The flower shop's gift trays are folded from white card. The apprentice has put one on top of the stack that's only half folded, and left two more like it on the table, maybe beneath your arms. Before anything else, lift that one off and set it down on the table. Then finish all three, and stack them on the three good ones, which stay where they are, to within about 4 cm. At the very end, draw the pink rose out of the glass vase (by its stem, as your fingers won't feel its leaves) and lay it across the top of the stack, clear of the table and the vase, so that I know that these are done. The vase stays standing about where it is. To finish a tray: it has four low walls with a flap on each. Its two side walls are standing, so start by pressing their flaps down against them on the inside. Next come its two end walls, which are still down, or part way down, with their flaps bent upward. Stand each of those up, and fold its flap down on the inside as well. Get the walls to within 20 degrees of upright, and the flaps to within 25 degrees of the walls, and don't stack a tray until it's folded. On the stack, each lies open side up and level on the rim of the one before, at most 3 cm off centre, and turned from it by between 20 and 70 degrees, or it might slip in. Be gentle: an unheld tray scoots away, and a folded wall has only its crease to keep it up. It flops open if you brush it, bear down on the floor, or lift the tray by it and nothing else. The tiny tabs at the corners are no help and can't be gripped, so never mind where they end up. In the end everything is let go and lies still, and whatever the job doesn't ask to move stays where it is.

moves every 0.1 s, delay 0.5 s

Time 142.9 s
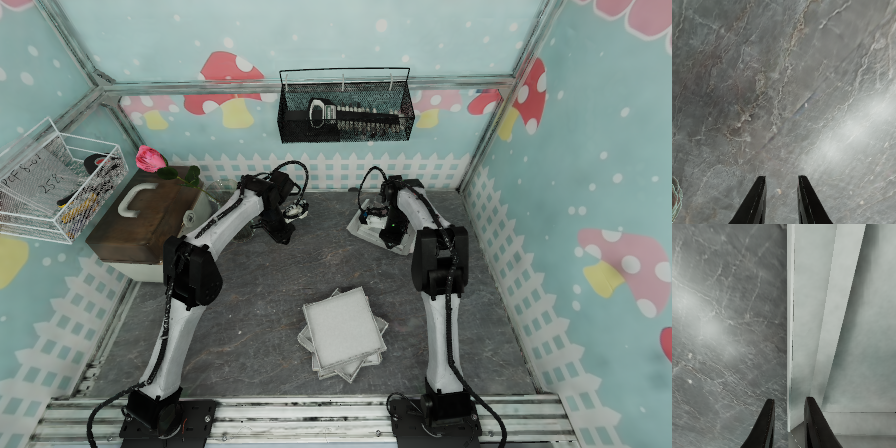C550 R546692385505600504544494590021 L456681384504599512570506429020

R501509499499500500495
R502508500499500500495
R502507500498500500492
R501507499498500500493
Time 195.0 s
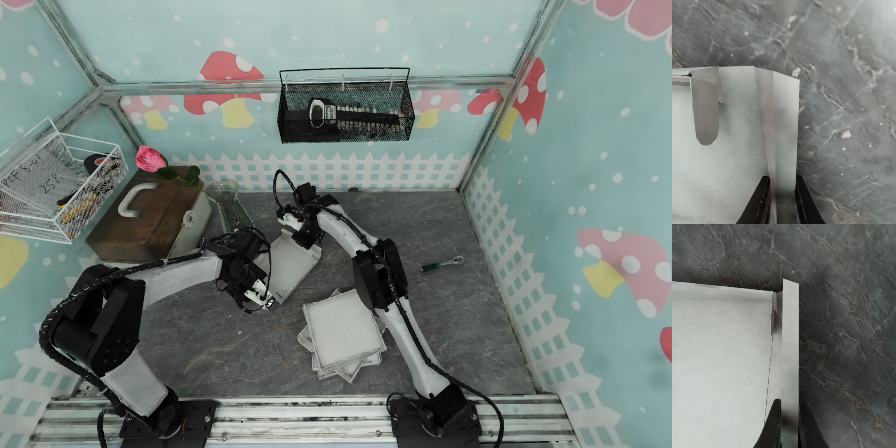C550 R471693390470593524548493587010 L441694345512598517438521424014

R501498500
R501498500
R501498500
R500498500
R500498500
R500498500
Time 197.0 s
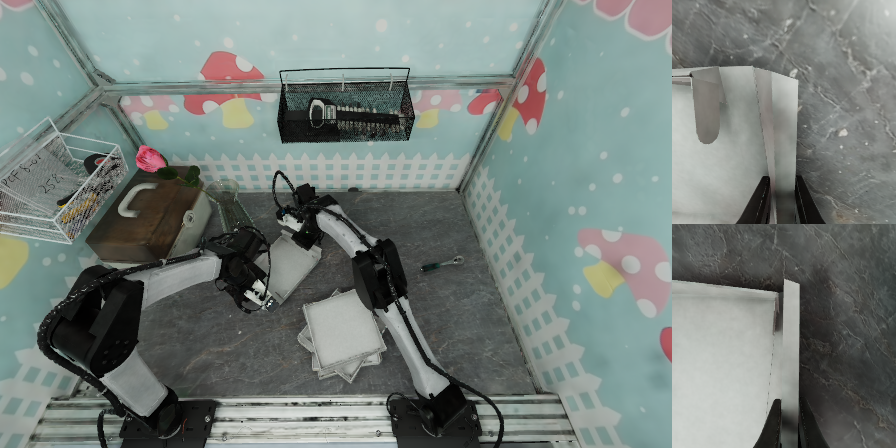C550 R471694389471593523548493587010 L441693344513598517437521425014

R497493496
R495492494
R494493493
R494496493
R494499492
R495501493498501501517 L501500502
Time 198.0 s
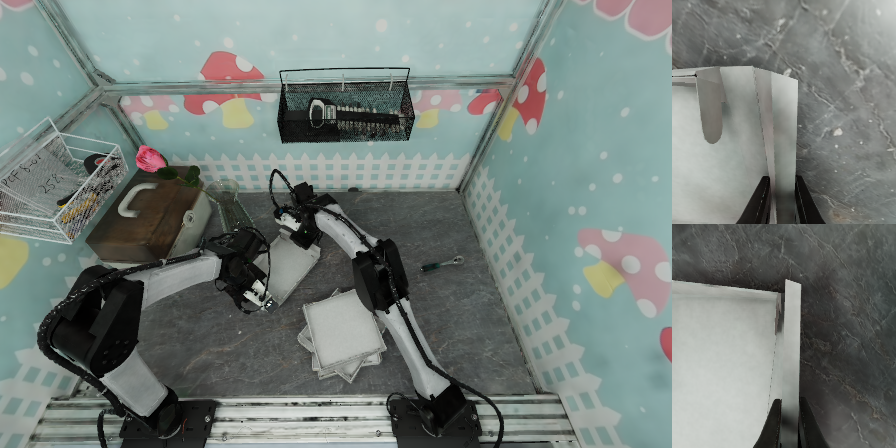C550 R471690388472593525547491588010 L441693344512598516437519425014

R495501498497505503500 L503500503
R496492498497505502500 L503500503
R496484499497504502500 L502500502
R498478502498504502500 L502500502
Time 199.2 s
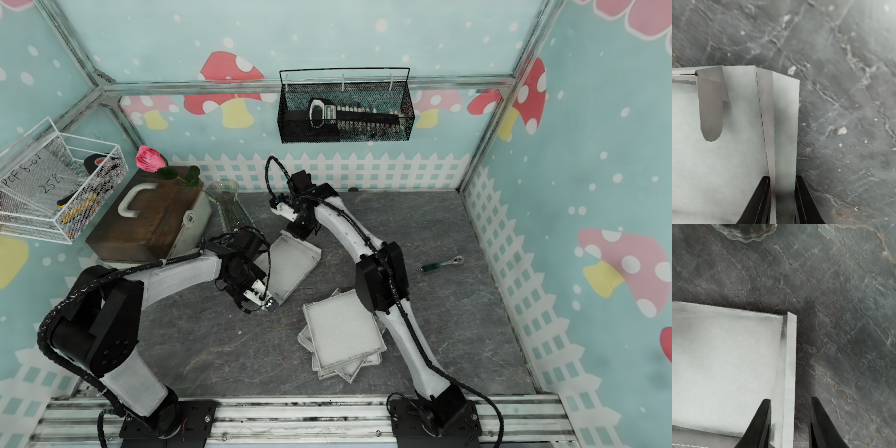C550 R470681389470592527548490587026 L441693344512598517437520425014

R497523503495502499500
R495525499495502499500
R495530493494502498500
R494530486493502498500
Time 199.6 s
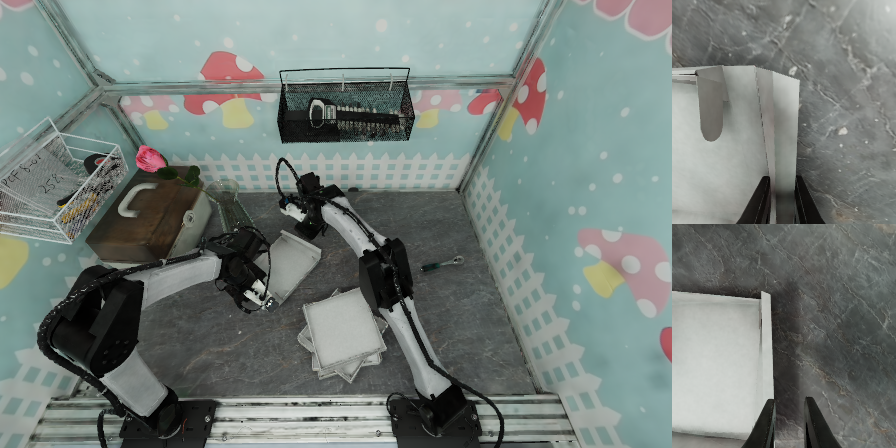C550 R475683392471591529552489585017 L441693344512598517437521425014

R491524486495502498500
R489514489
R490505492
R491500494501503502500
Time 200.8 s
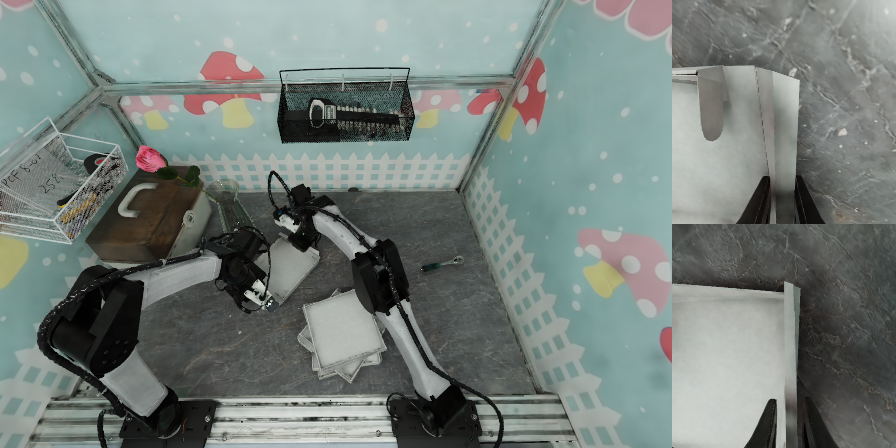C550 R470690385473593524551493585017 L441693344512598517437521425014

R498501502
R498499502
R498499502
R498499502
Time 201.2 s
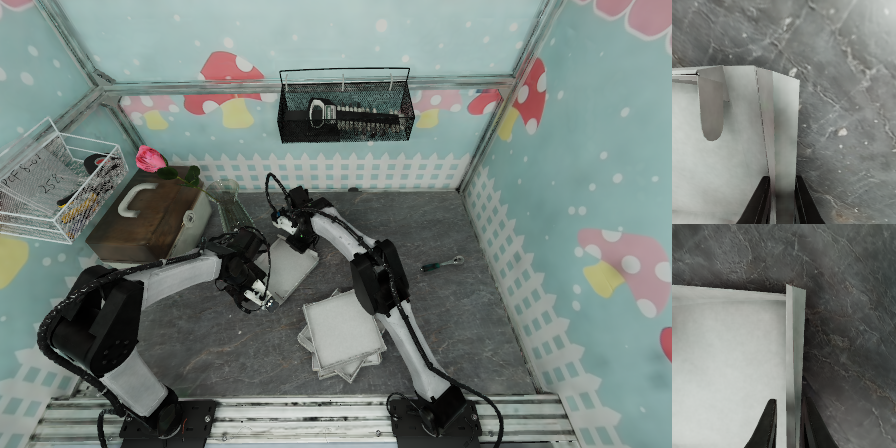C550 R469691384473593524551493585017 L441693344512598517437521425014

R498499502
R498499502
hold
hold
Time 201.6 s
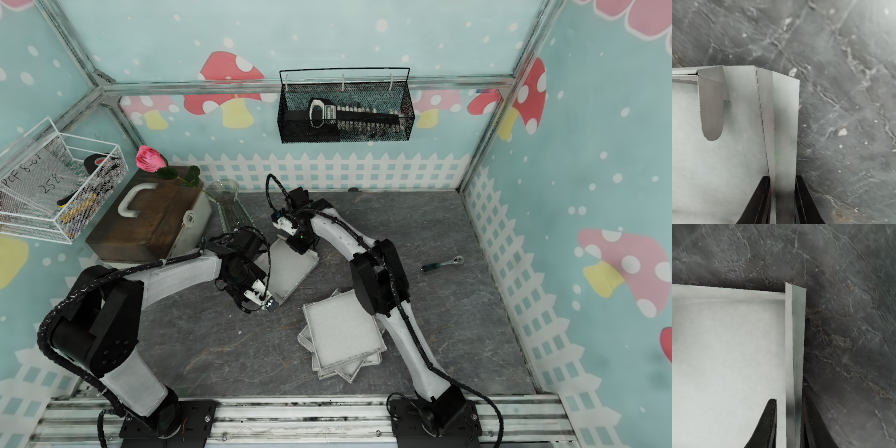C550 R469691384473593524552493585017 L441693344512598517437521425014

hold
hold
R498499497
R496499494
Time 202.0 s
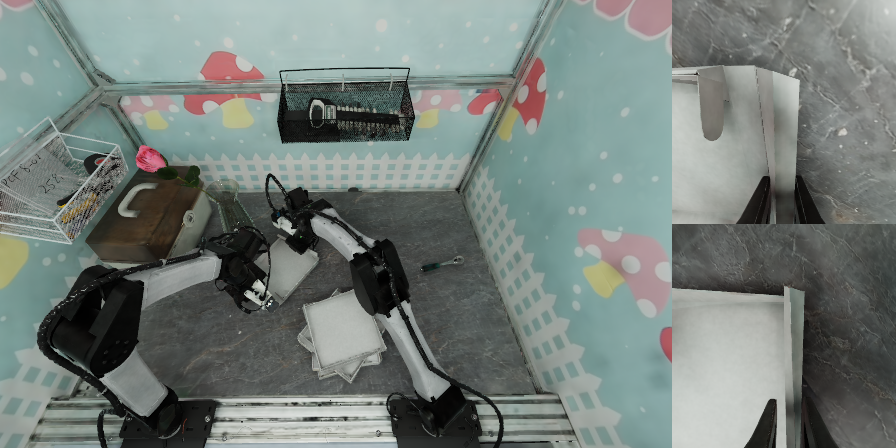C550 R468691384473593525553493585017 L441693344512598517437521425014

R494499491
R492499489
R492500489
R494500490
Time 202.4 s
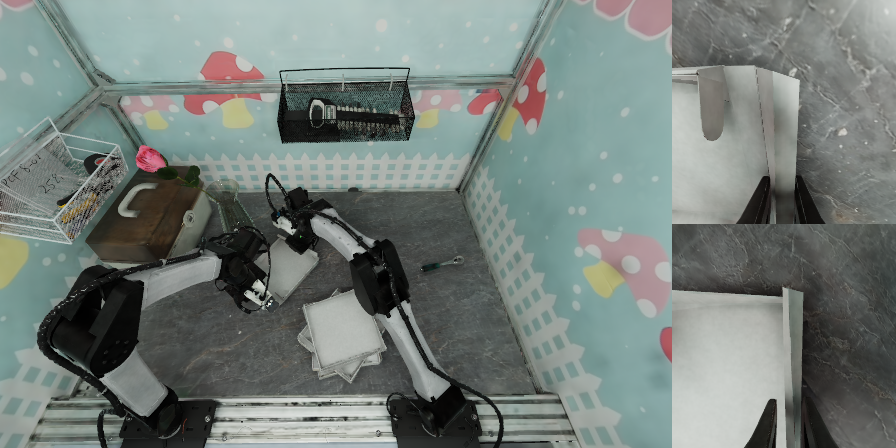C550 R468691384473593525553493584017 L441693344512598517437521425014

R497500494
R499499498
R501493501
R502488502
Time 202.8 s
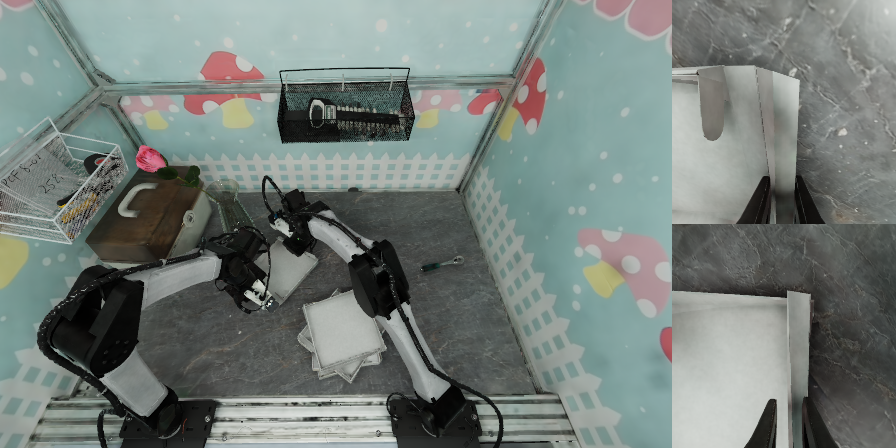C550 R466691381472593526553492585017 L441693344512598517437521425014

R505485506
R508484510
R512493513
R514503512
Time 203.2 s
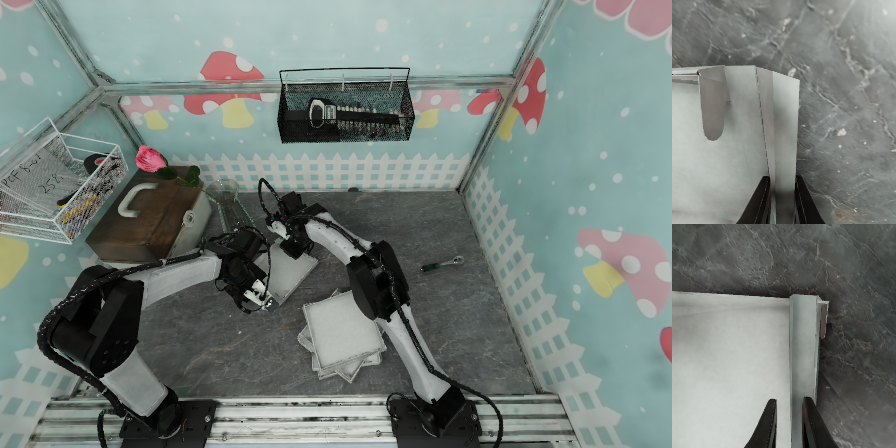C550 R465690380473593526553492584017 L441693344512598516437520425014

R514512508497500497500
R511522504495499497500
R507529500495498497500
R505530499495498497500
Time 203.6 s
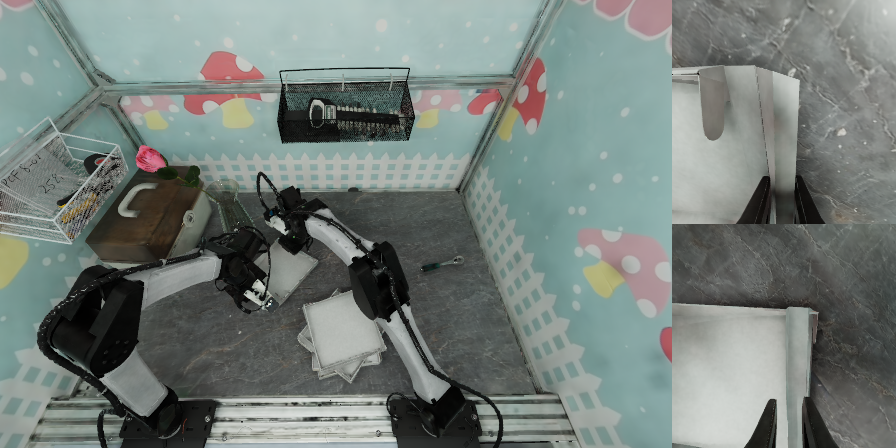C550 R465682383471591529554491584017 L441693344512598516437520425014

R504532499495498497500
R504535499495498497500
R503536498495498498500
R504535498495498498500
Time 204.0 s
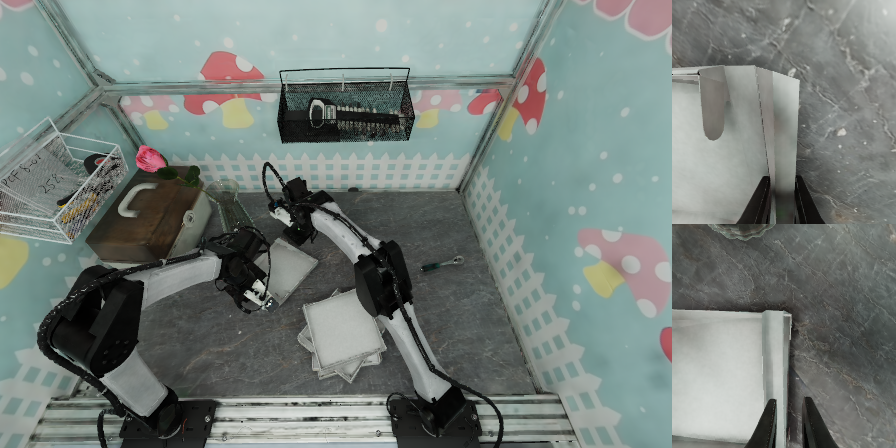C550 R468681386471591530555490583017 L441693344512598516437520425014

R503532498495498498500
R502526499496498498500
R502525499496498498500
R502525499496499498500
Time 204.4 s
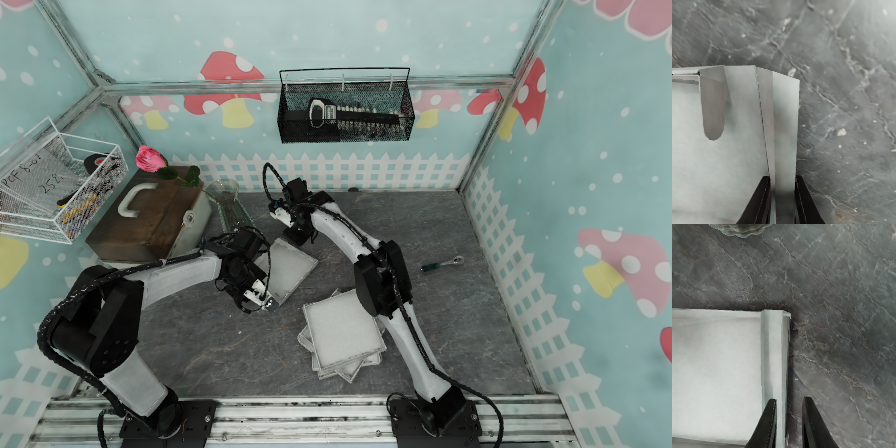C550 R468682386471591530555490583017 L441693344512598516437520425014

R503525499496499498500
R502522498496499498500
R502514498497499499500
R502505499
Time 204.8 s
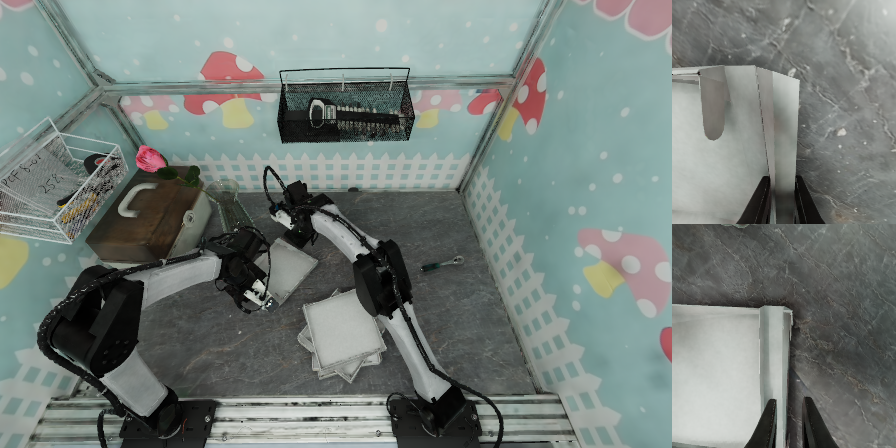C550 R468684385472591529554490583017 L441693344512598516437520425014

hold
hold
hold
hold
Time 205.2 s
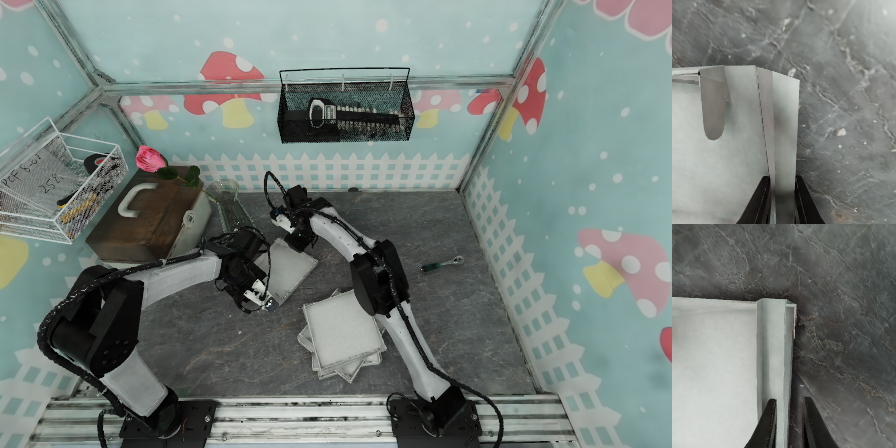C550 R468690385473593526553492584017 L441693344512598516437520425014

hold
hold
hold
R500498500
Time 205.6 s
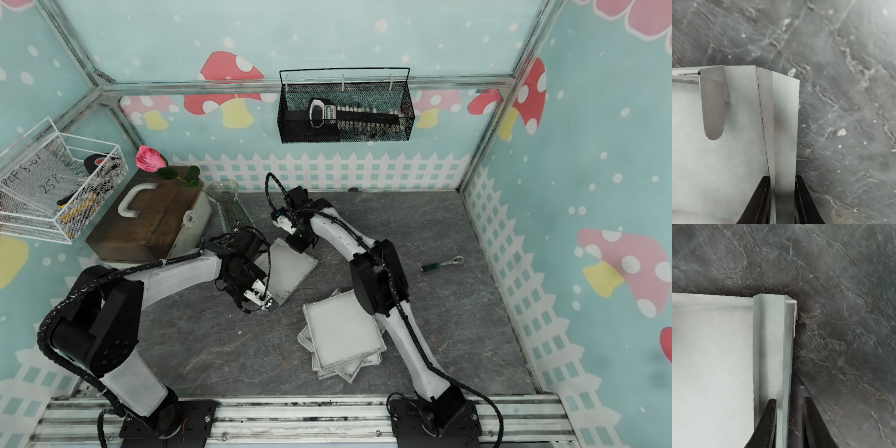C550 R468691385473593525553493584017 L441693344512598516437520425014

R500497500
R499497500
R500497500
R500498500
R500498500
R499497500
R500498500
R500498501
R499502499
R497506497
R498509498
R499508500
R499508500
R498506501
R497503502
R497500503
R497500503
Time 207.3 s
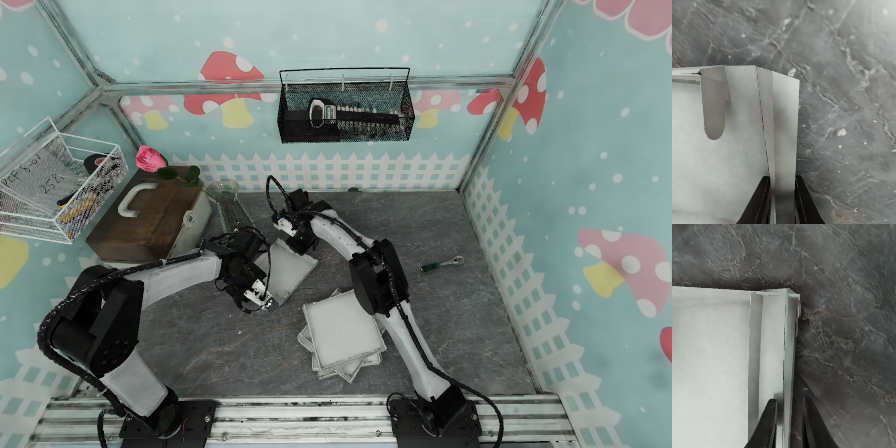C550 R469694384473593524553493585017 L441693344512598516437520425014

R497500502
R498498503502500501495
R498498503501500501495
R498498503501500501493
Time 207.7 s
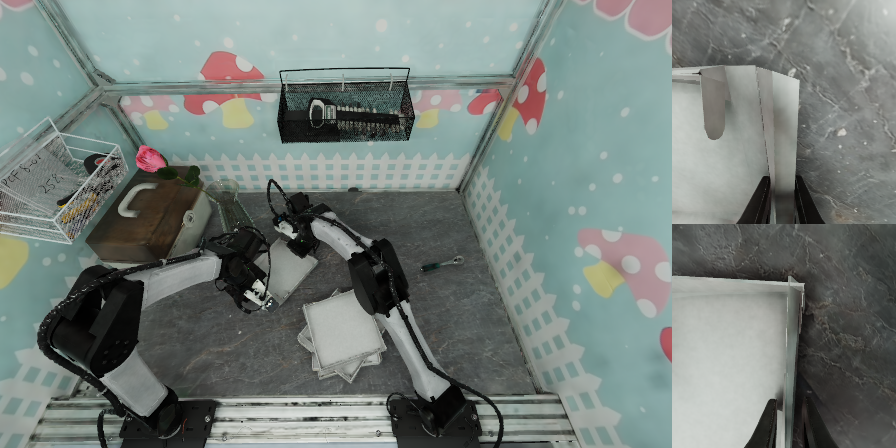C550 R469696384473593524553493585017 L441693344512598516437520425013

R499498502501501501494
R499498502501501501495
R499498502501500500495
R499498501501500500495
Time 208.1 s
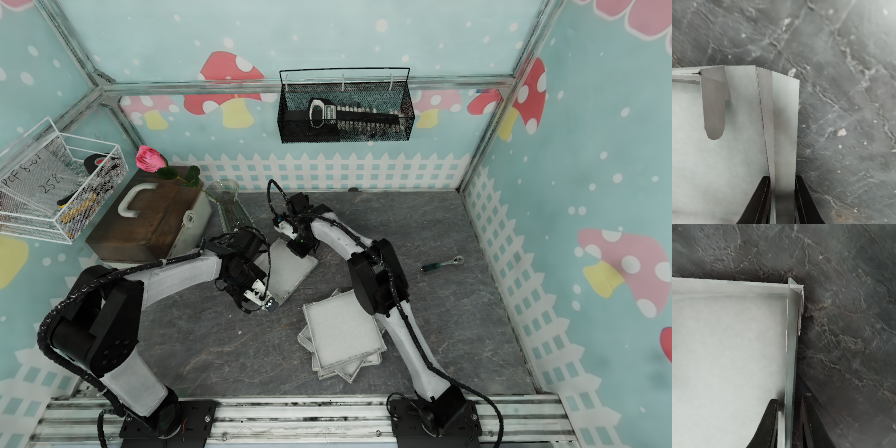C550 R469696384473593525553493585013 L441693344512598516437520425013

hold
hold
hold
R499496500500499500506
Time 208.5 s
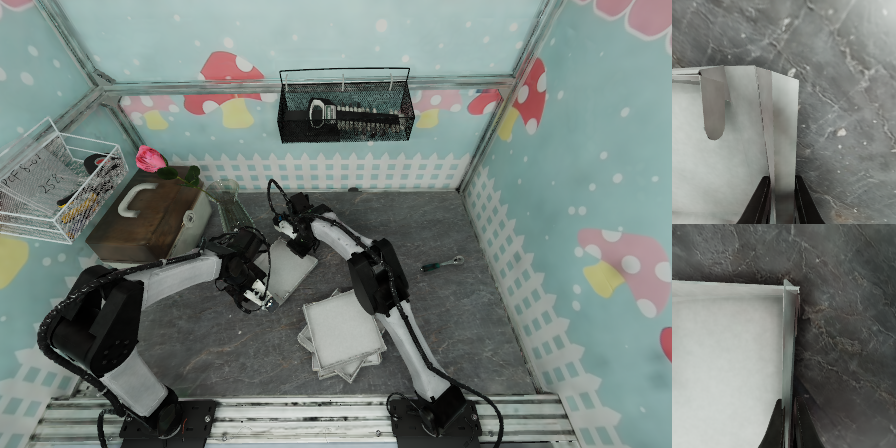C550 R469696385473593525554493584004 L441693344512598516437520425013

R499493500
R499493500
R499494500
R499496500
R499496500
R499496500
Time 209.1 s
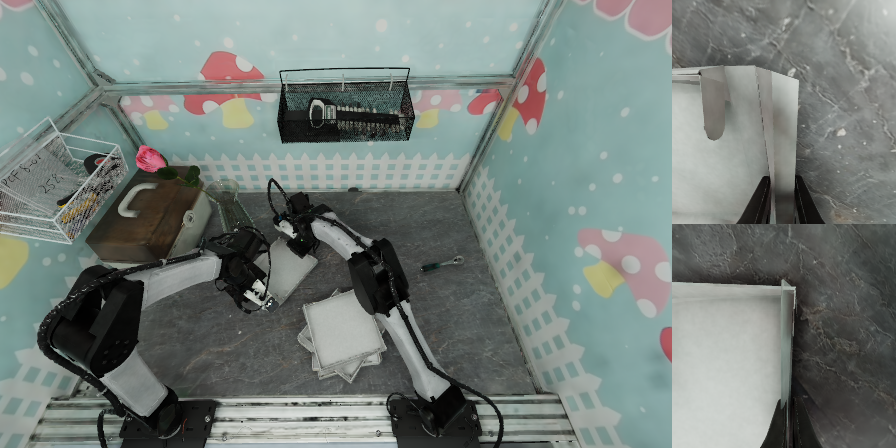C550 R469696385473593526554493584004 L441693344512598516437520425013

R499497499
R500499499
hold
hold
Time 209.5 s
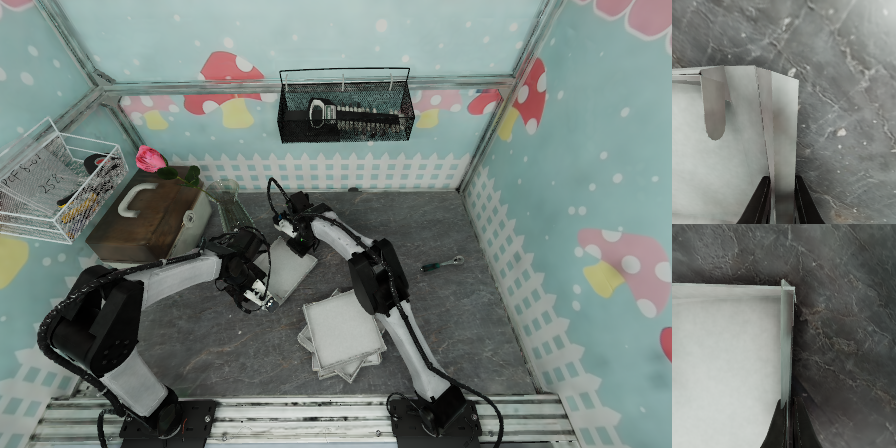C550 R469695385473593525554493584004 L441693344512598516437520425013

L502495503497500503500
L504491506494500505500
L507488510492500507500
L508488510491500508500
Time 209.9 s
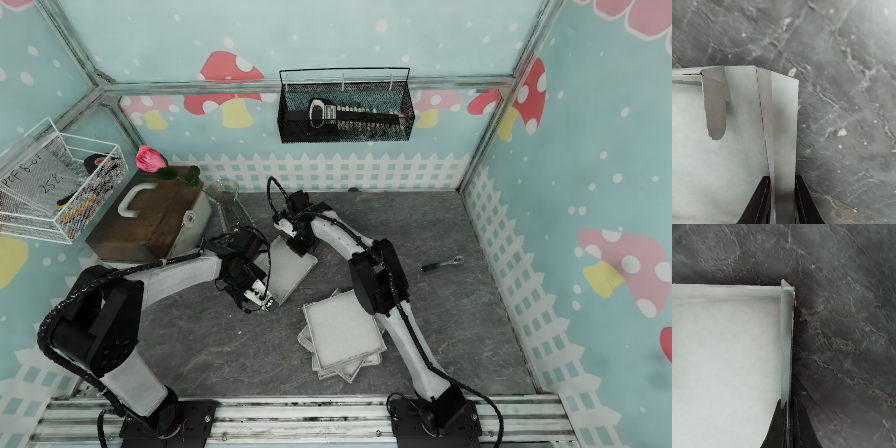C550 R469694385473593525554493584004 L441693344512598516437520425013

R498501496 L507490509492500508500
R497501495 L505493507493499507500
R497501495 L501497501495499506514
R499501496 L495500493495498506516
L494500491496498505509
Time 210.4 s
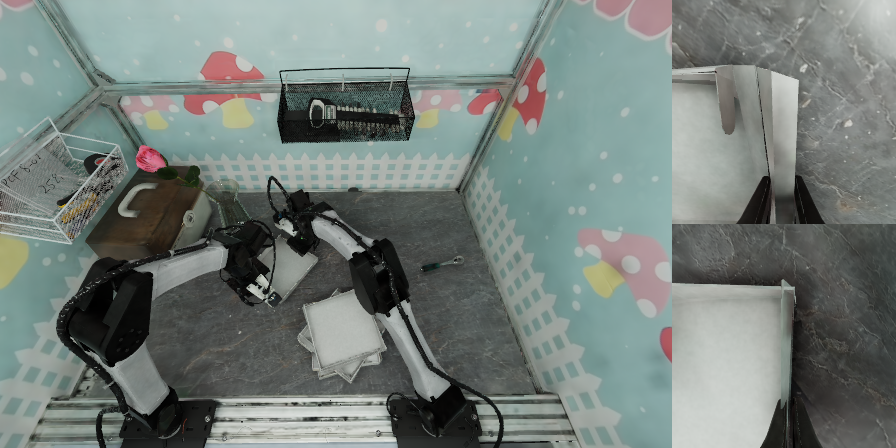C550 R469694386473593527554491584004 L443691347507599508436511424013

R504500502 L494500490496498504500
R505499505501503499500 L495500492497498504500
R504498505501503499500 L495500492497498504500
R504498505501503499500 L496492493498498503500
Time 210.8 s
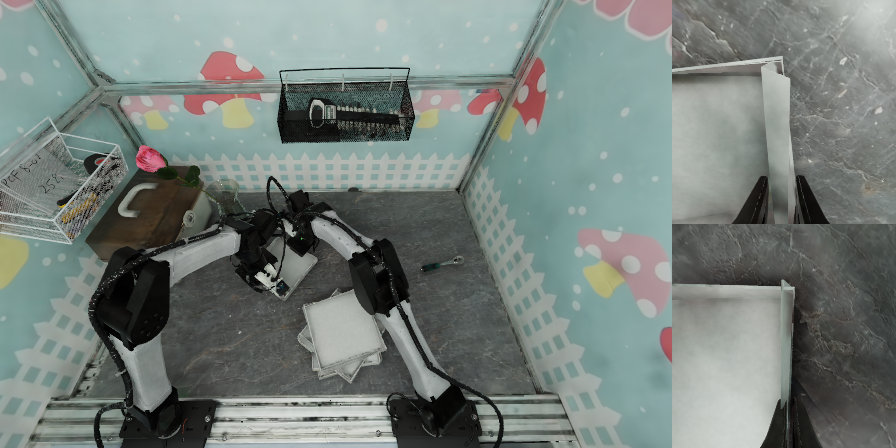C550 R468694384472593525552493585004 L446689352505600506435508425026

R504498505 L497484495498498502500
R503498504 L496479495499497501500
R501498504 L494477492500497500500
R500498503 L489482484500496500500
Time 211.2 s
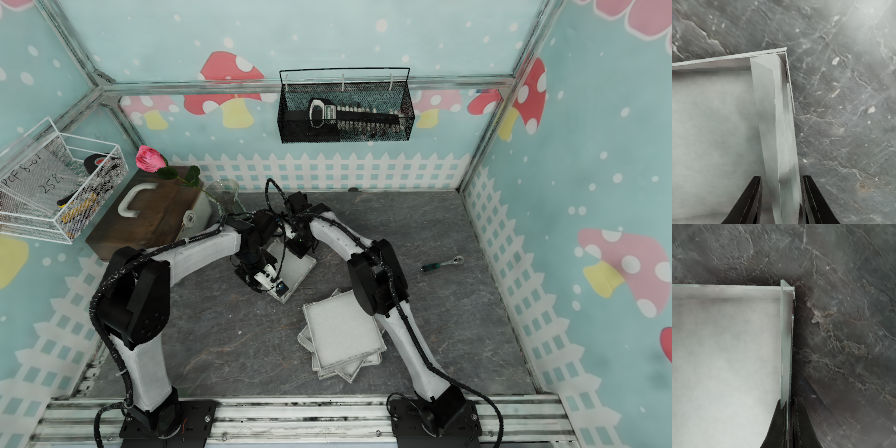C550 R467695383472593524551494586004 L445689350503600504434505425026

R500498503 L485483480501495500500
R499498502 L484490479501494500495
R499498502 L486497482501495500495
R499498502 L490504489501496500492
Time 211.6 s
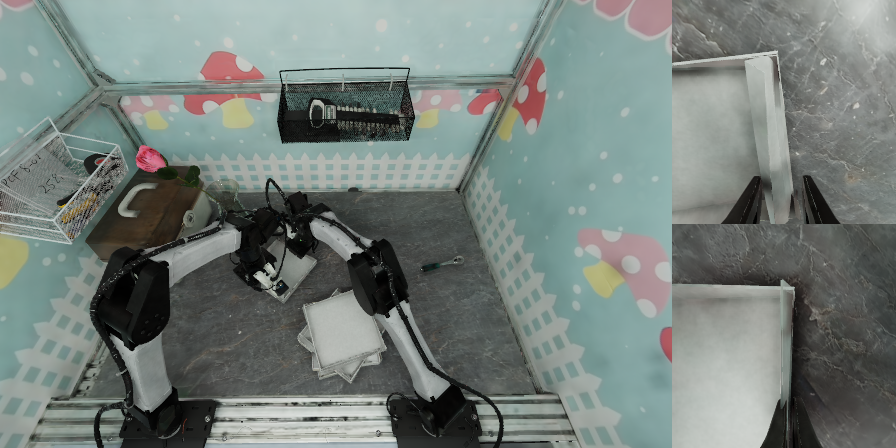C550 R468695384473593524553493585004 L445686349501600502435502424026

R499498502 L494508496502497499495
L498508503504497498500
L499509506504498498500
R500502499 L502508509504498498500
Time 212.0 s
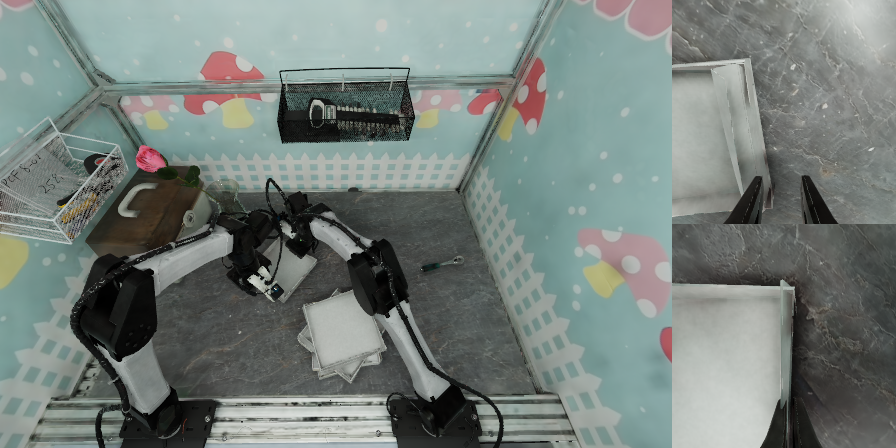C550 R468695384473593525553493584004 L441684342499600500438500422021

R500502499 L504507511503498499500
R500502499 L505507513502498499500
R500502499 L506505514
R500502499 L508501517502498499500
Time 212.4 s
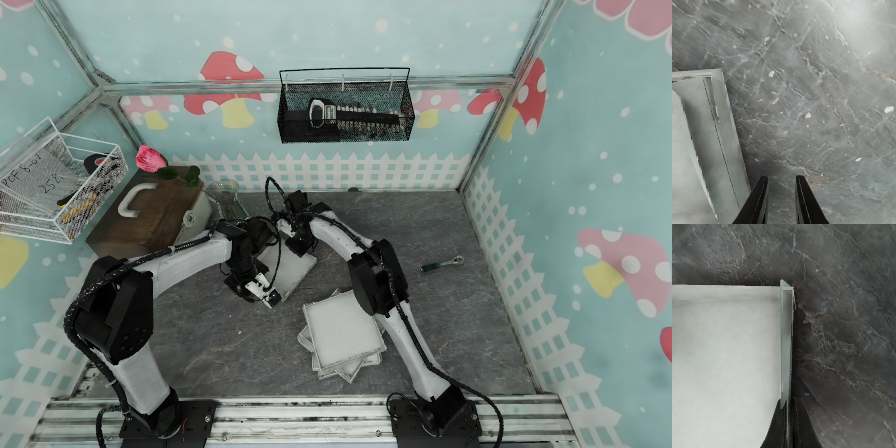C550 R468694385473593526553492584004 L441687341499600501438500421017

R500502499 L508498517503498499500
R500502499 L507499515
R500502499 L505500510
R500502499 L504500507
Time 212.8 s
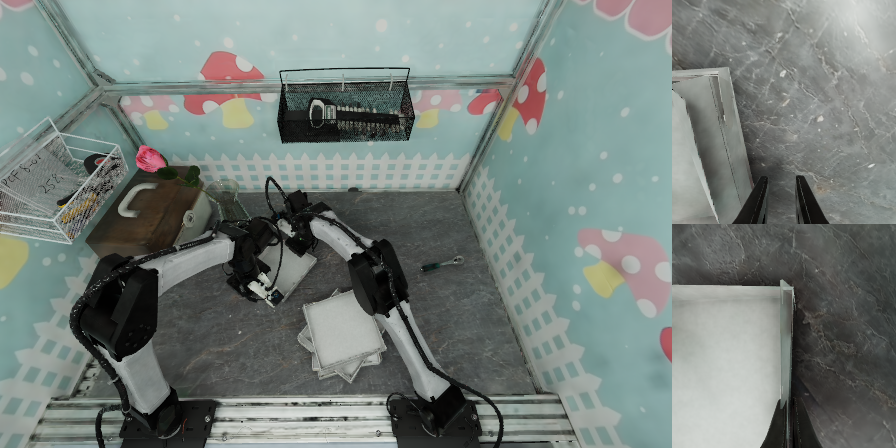C550 R468694385473593526553492584004 L442689344500600501439501421017

R500502498 L505500507
R500502498 L505500507
R500502499 L503500505
R500502499 L502503503
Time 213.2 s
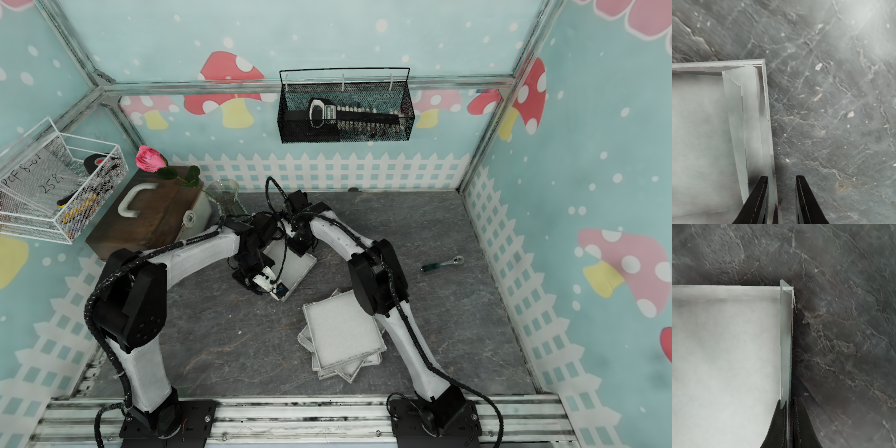C550 R468694385473593526553492584004 L444689349500600503440503420017

R500502499 L501504502
R500502499 L501504501
R500502499 L501503501
R500502499 L501502501
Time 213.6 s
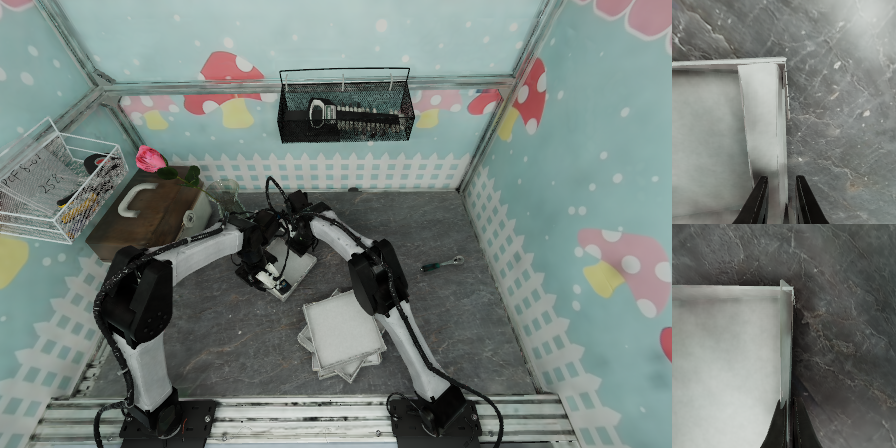C550 R468694385473593526553492584004 L446689351500600503440503420017

R500502499 L501501502
R500502499 L501501502
R501502499 L501501502
R500502499 L501501502
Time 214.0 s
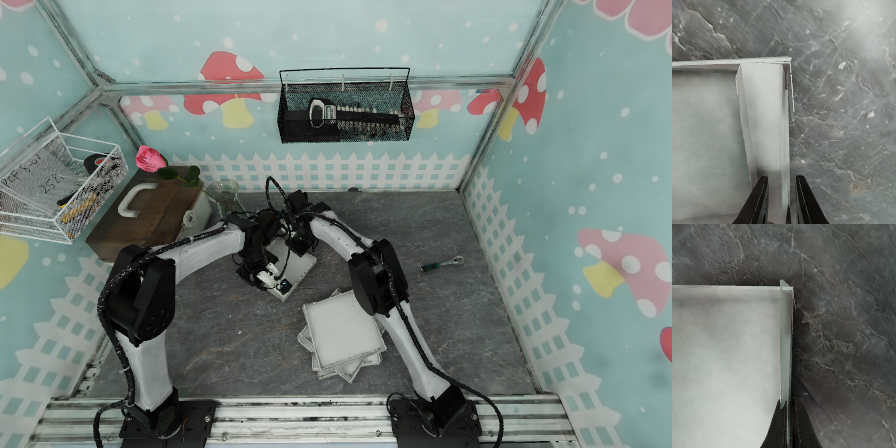C550 R468694385473593526553492584004 L446689351500600503440502420017

R500502499
hold
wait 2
L500503499
L499506498
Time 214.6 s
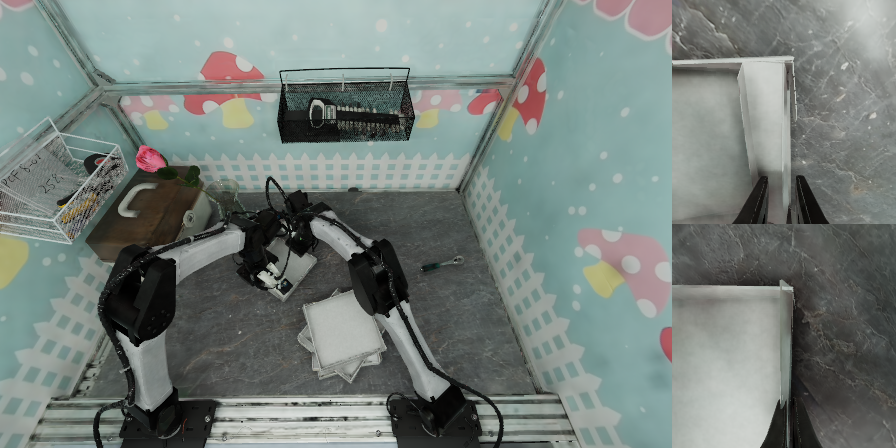C550 R468694385473593526553492584004 L446690351500600503441503420017

L499510498
L498513497
L498511497
L498510497
L499510498
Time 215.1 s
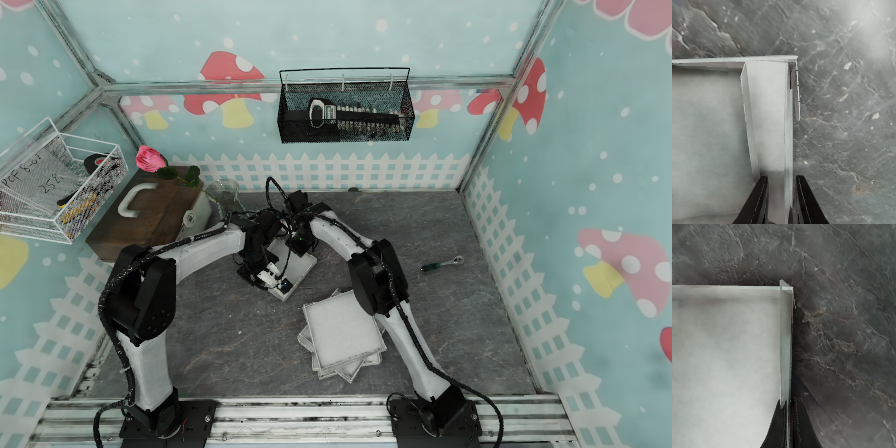C550 R468694385473593526553492584004 L446690352500600504441503420017

L499509498
L499508498
L499506498
L499505499
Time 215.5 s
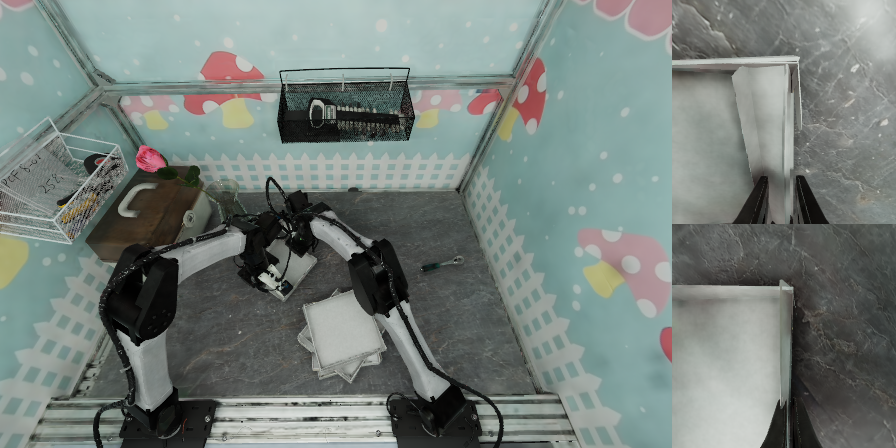C550 R468694385473593526553492584004 L446692351500600504441504420017

L499504498499500500495
L500502499500500499495
L500501499499500499493
L499500498499500500495
